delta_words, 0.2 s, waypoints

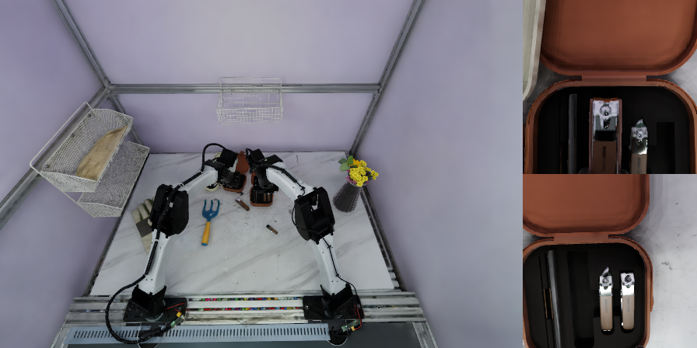R 21 805 562, 3 96 27, 100 -2 -4, 16. L -142 847 649, 11 88 46, 97 0 -22, 17. Camera 883, 0 78 63, 100 0 0

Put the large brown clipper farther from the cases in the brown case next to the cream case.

R right 0 tipaway 0 close 1 L down 7 near 1 ccw 1 close 17
